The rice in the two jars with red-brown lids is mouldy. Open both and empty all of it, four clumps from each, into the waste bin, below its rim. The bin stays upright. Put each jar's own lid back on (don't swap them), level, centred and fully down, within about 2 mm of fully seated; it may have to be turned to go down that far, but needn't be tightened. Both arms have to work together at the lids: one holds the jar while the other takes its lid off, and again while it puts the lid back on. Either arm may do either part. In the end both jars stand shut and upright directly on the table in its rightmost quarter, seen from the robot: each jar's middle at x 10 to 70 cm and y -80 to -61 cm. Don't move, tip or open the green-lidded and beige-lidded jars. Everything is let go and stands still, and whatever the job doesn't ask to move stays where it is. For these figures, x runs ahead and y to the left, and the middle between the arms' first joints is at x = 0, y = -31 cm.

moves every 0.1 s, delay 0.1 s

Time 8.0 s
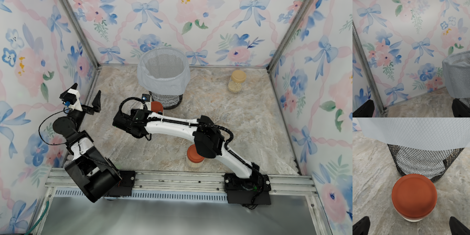C559 R467682369511555583599502485094 L409641371526475593595526480094

R507497502504502495500
R506497502504502495500
R505498501504502496500
R503499501503501498500
hold
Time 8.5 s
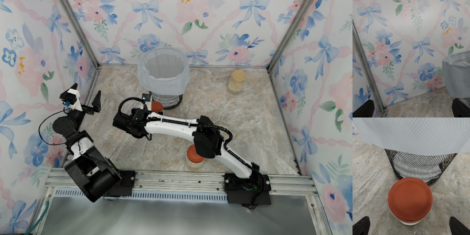C559 R468681370515552584599499483094 L408641371526476593595525480094

hold
hold
hold
hold
hold
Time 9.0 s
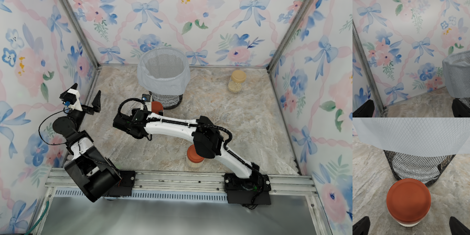C559 R469682370516550585599498483094 L408641371526476593595525480094

hold
R499498500
R499498500
R500498500
hold
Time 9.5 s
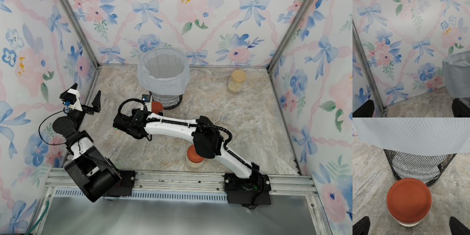C559 R469682370515550585599498483094 L408641371526476593595525480094

R497501502
R495504504500499503500
R495513508
R496521513
R499523517
R499521520500500502500
R502519523499500501500
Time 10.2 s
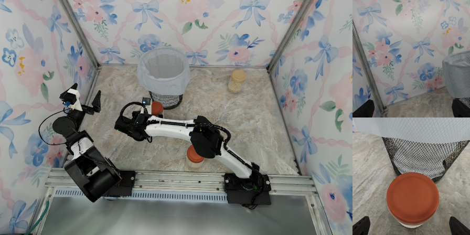C559 R468689371514550586599499484094 L408641371526476593595525480094

R502515524
R501513523498499500500
R501511522
R500508518
R501510514498499499500
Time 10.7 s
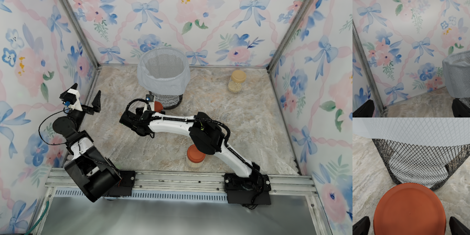C559 R470692380515549586599500483094 L408641371526476593595525480094

R500509508498499498500
R499508505
R499508504
R499508504
R499508504
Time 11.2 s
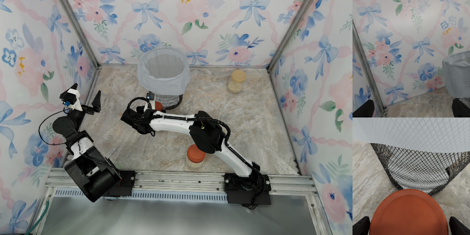C559 R471693381515549586599499483094 L408641371526476593595525480094

R499508504
R499508503
R499507503
R499503502
R498499501
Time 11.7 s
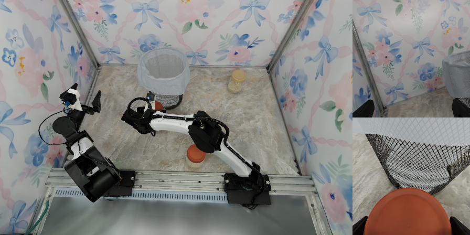C559 R471695382515550585599497484094 L408641371526476593595525480094

R498496500
R499497500
hold
hold
hold
R500499500500500500460
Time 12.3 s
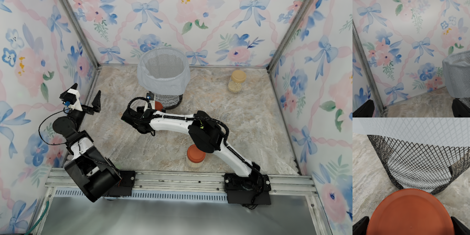C559 R470695382515551585599498484094 L408641371526476593595525480094

R500499499500500500460
R501499500500500500460
R500499499500500500460
R500499499500500500460
R500495499 L508498498501502501500
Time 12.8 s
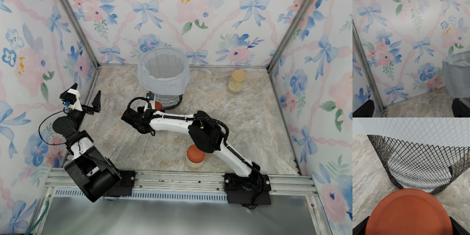C559 R470695382515551585599498484087 L408641371526476593595525480094

R500490499500500501490 L516496497502505502500
R502479493502499506490 L537494491505511503500
R503467488504498510490 L554493487506517504500
R513457476506496516490 L570494479507524504500
R518447467508495522490 L575497474507527504500
R524437460511494531490 L577500470506530502500
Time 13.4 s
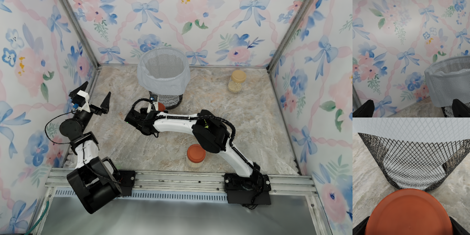C559 R477693376511551585599501486087 L427636366546469583587533464094

R525430461513494538490 L577502467504532501500
R532429462515494546490 L574502463502535500500
R536429464516495551490 L571503461499537499500
R538430461516493555490 L568504459496538499500
R538429459515492558490 L566506457493540499500
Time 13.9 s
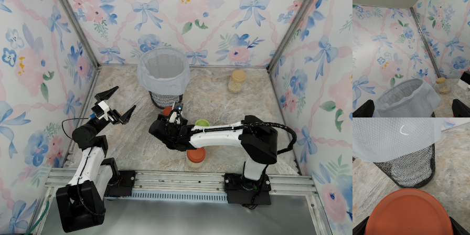C559 R493677360487539591593537497087 L455633352577465553564539434094

R533429457513489560490 L565508458491539500500
R529429456511487561490 L565510462490539502500
R520435459508486554490 L562515471488534504500
R515442461506485547490 L559518479489528506500
R508448470504488534490 L544518487492518506500
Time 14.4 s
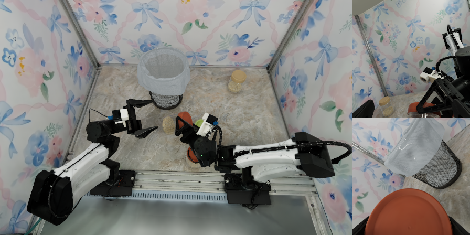C559 R506659342458509590556581517087 L482636334595469507517530406094

R503454476502491524490 L531514492495511504500
R499456484502495516490 L516509498498504502500
R496458488501497511490 L507502499
R496456492501499510490 L502499499
R497459493501499509490 L501498499
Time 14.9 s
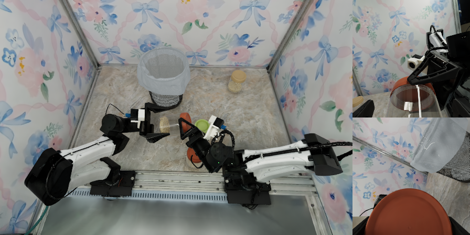C559 R506647334449497586536590524087 L492642331597475496502523403094

R498469494501499507490 L501498498
R499476494501499505490 L501498498
R500481496500499504490 L501498498
R500484497500499504490 L500498499
R500486497500498504490
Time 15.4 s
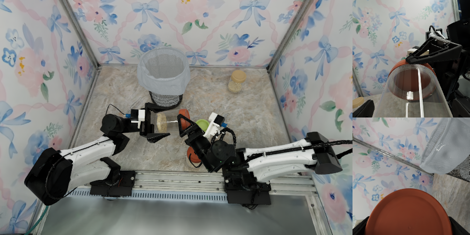C559 R504640333450495586533591524087 L492642331597475496502524403094

R500487497500498505490
R501487497500498505490
R501486497500498506490
R501487498500498505490
R501489498500499505490
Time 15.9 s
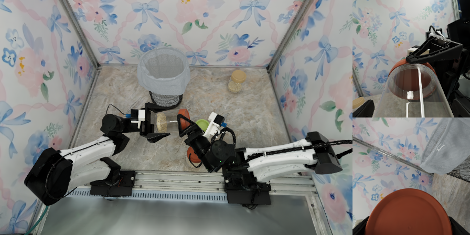C559 R504639333450495586533591524087 L492641331597475496502524403094

R501491499500499504490
R500495499
R500497500
hold
hold
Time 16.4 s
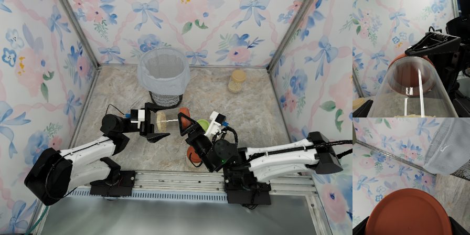C559 R505637332449493586530592525087 L492641331597474496502524403094

hold
hold
hold
hold
L500501500500500500460
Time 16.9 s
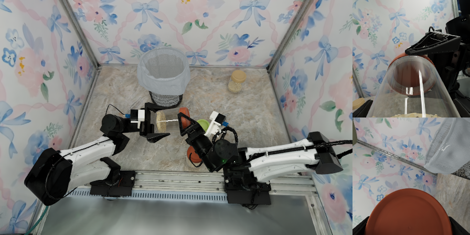C559 R504637332449493586529592525087 L492641331597474496502524403094

L500501500500500500460
L500501499500500501460
L500501500500500501460
L500501500500500501460
R501501500 L501501500489503500490
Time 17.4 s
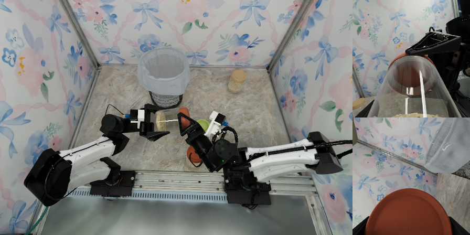C559 R504637332449493586529592525087 L492641331597474496503525403082

L501501500478507500490
R502501499 L501501501460512501490
R502502499 L501501501446516501490
R502502499 L501501501436519501490
R502502499 L501502502431520501490
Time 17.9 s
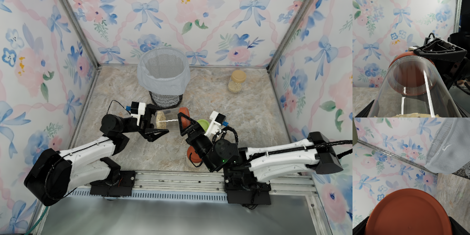C559 R504637332449493585528593525087 L492640331596474496493491401082

R502503499 L501503502429521501490
R502503499 L501504503428521501490
R502503499 L501504503432520501490
R501504499 L501505502436519501490
R503504499500500498490 L501505501449515501490
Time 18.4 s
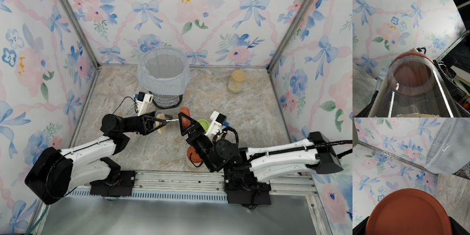C559 R505636332449493586528593525087 L492640331596473495475423441082

R504504499 L501505501460512502490
R509504499501500496490 L501505502472508502490
R514504500501500495490 L501506502481506502490
R518503500501500495490 L500507505488501502490
R521502500501500495490 L499508510493498502490
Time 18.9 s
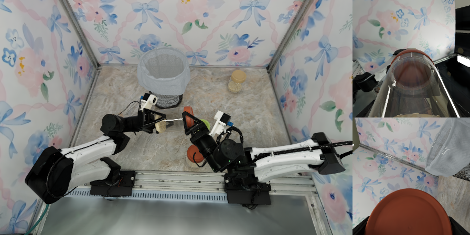C559 R509634332450492586526593524087 L492639331596472495472407476082

R517503499501499496490 L490503525501487502490
R511509499501499493490 L480497539507476502490
R501516499501500490490 L470485553514466502490
R496519499501500489490 L466473559520460502490
R494519499501500489490 L469465566521458505490
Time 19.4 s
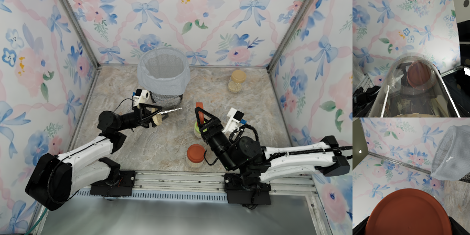C559 R517628331450488586519595524087 L487638342595474515480408467082

R494519500501500489490 L473465569518458508490
R494519500501500490490 L482468571512461514490
R494518500501500490490 L487473572507463518490
R495516500501500492490 L493486569500468523490
R496511500501500494490 L497497563495471527490
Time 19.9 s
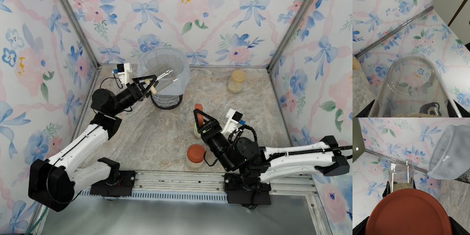C559 R516631331450490586524594524087 L481620367583475550509418444082

R498506500501500497490 L498510553490476530490
L497517545487480532490
L493524538484483534490
R500498500 L491528533482486535490
R500498500 L489532528481489537490
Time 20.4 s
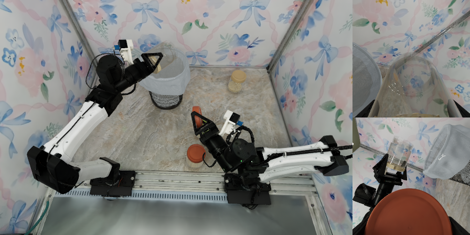C559 R515634331449492586528593525087 L481616386570505571549424458082

R500498500 L487534524480491537490
R500498500 L485537520480493539490
R500498500 L484538517479495539490
L484535515481497538490
L484532514482498537490
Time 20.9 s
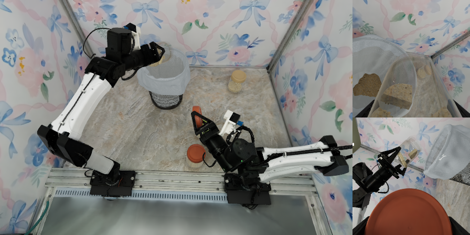C559 R515634331449492586528593525087 L478621398551545573581446477082

L488526511487500529490
L492519509491500521490
L493518502494500514490
L496514500496500509490
L497512499497501505490
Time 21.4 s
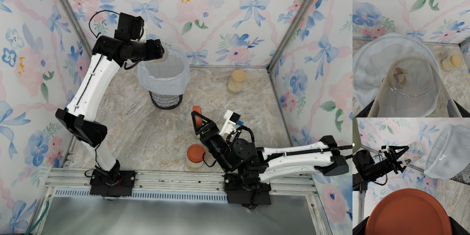C559 R515633331449492586527593525087 L476625402535564568593468482082

L499509501498501503490
L500508502498500502490
L500508502
L500507502
L500506502
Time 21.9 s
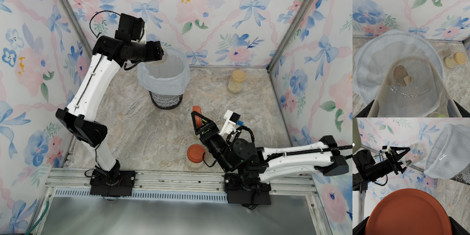C559 R515633331449492586527593525087 L475626402534566567594470482082

L500505502
L500503501
hold
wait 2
L504494500502500494490
L508487501505500488490
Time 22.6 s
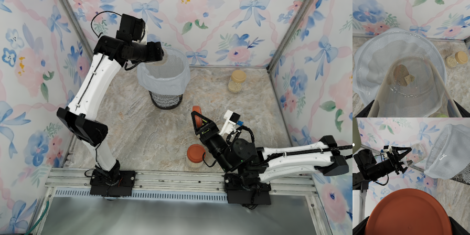C559 R515633331449492586527593525087 L475628403533567567594470482082

L512479493507501476490
L514466483510502466490
L515458470512504457490
L515452465514506453490
L518459461512509451490
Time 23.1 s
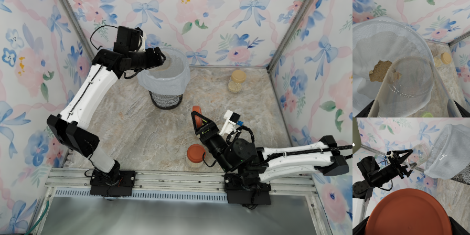C559 R515633331449492586527593525087 L478630395551554567581445483082

L521466459510513451490
L520473457509516453490
L517476454508518455490
L512476450510520459490
L507475446511521462490
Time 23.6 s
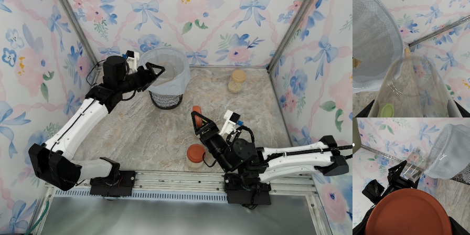C559 R515633331449492586527593525087 L482634380576526560547415478082

L504476443512523466490
L502478440513524469490
L505481437512526472490
L507484433511527475490
L513487432508529479490
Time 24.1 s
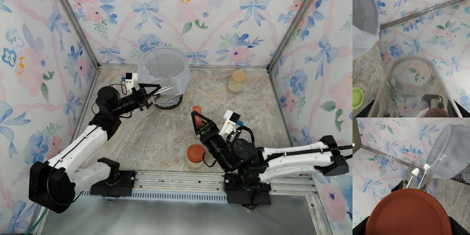C559 R515633331449492586527593525087 L482639362590494542508405471082

L517490431506531481490
L520491435503531485490
L519494442500529488490
L515494454499524491490
L512494461498520493490
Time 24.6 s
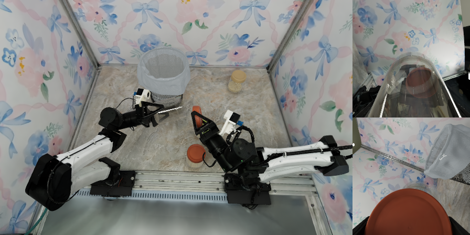C559 R515633331449492586527593525087 L489642341597478511481405477082

L507495472499514495490
L504496478500511497490
L501496485500507498490
L500497489501505498490
L499497491501504499490
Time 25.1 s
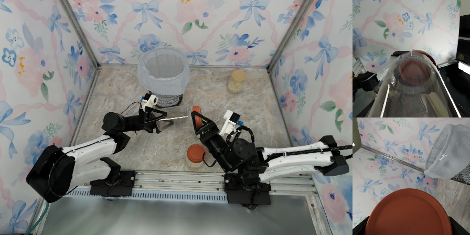C559 R515633331449492586527593525087 L493642334597475498475405483082

L499498492501503499490
L499498493
L499498493
L498498494
L499498495
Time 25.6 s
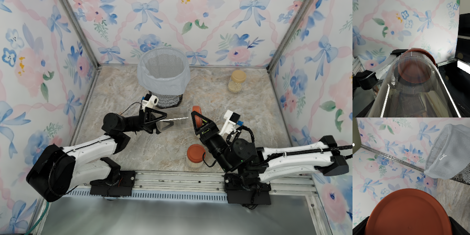C559 R515633331449492586527593525087 L493642333597474496474405483082

L499498496
L499498498
hold
hold
hold
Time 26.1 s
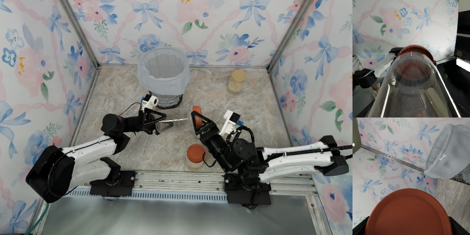C559 R515633331449492586527593525087 L492641332596473495473405483082

hold
R502495501500503503490
R504490501501506507490
R501492499502510508490
R498496496502512508490
R493506495502511503490
R492510496502509500490
R495507500501506500490
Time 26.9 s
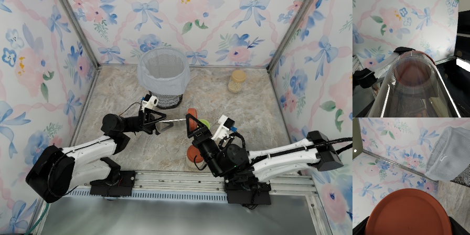C559 R510636329458489590530592526087 L492641331596474495473405483082

R496502502501503501490
R495502505501501499490
R493503509501499497490
R488507507500493493490 L500499501501499500490
R485511503498488490490 L500499501502499500490
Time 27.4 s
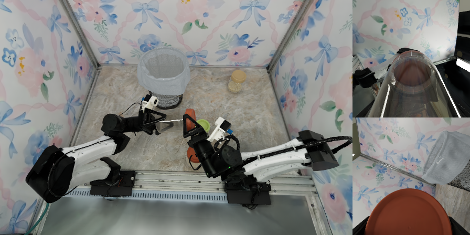C559 R509637331461488591530592525087 L492642332596474495473405484082

R487506498496483493490 L500498500506498499490
R490501495494480497490 L500496499509498499490
R488499495495483500490 L500496499513497499490
R487497495496488502490 L500497499516496499490
R485498496498493502490 L500497499519495499490
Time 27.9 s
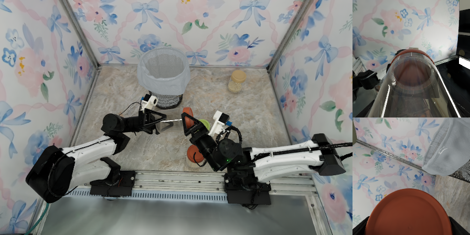C559 R507638333448494585530592525087 L492642332597474495474406478082

R486499497499497502490 L500497500520494499490
R489498498 L500497500521494499490
R491498497500499501490 L500497499521494499490
R494498498 L500497499518495499490
R493500497 L500497498514497500490
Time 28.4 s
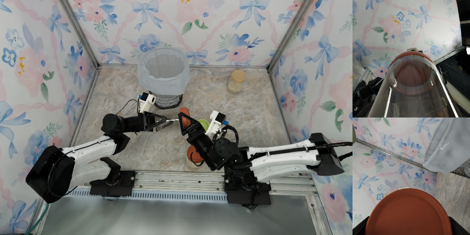C559 R505638333447494585528593524087 L492642332596474496475413457082

R494500497 L500497498510498500490
R494500496 L500498498507499500490
R494500497 L501498498505500500490
R495500497 L501498498504500500490
R494500497 L501498498503500500490
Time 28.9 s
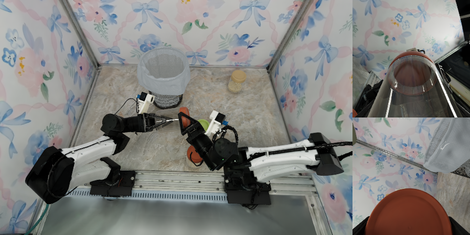C559 R505638333448493585527593524087 L492642332597474496476417450082

R495500497 L501498499
R496500497 L501498499
R497499497
R497499498
R497500498
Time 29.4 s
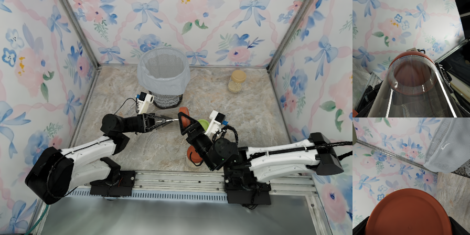C559 R504638333448493585527593524087 L492641332596474496476419447082

R497500498
R498500498
R498500498
R498500498
R498500498
R498500498
R497501498
R498500498501499500490 L501500499504500500490
R499499498501500500490 L501500499509498500490
R500499498501501500490 L501500499517496500490
R501499499501502500490 L501500499523494500490
R502499499 L500500500530492500490
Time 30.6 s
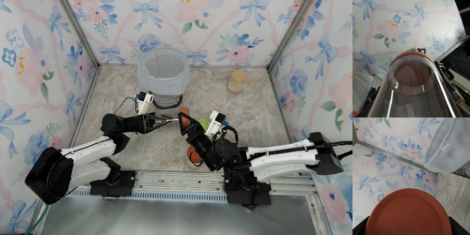C559 R505637333448493585528593524087 L492641332596474495477424440082

R503499499 L500501500534490500490
R504499500 L500501500542488500490
R504499500 L500500500549485500490
R503500500 L500500500553484500490
R502500500 L499500500555484500490
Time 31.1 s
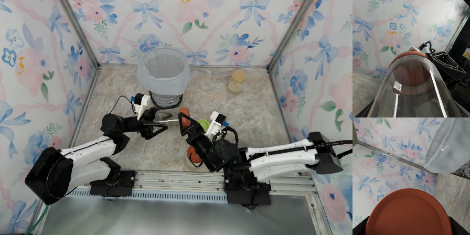C559 R505637332449493586528593524087 L492641331597475495486466407082

R504500500 L499500500544487499490
R505500500 L499500500533490499490
R506499500 L499500500520494499490
R507499500 L499500500512496499490
R506499501 L499500501506497499490
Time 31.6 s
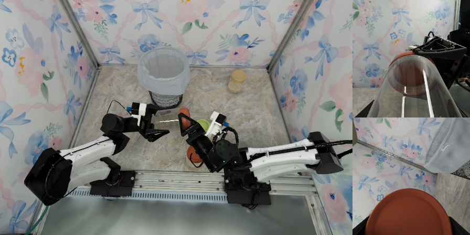C559 R505637332449493586529592525087 L492641331597475495496503400082

R506499501 L499500501504498500490
R506499501 L498500501
R506499501 L498500501
R506499501 L498501501
R506499502 L499501502
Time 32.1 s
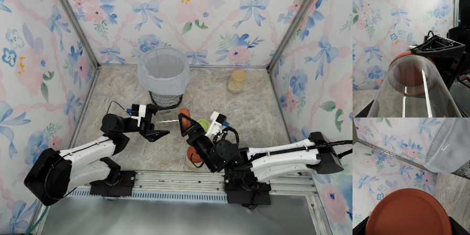C559 R505637331448493585529592525087 L492641331597475495497508400082

R506499502 L499501502
R505499502
R505499503500503502490
R505500503500503502490
R505500503500503502490
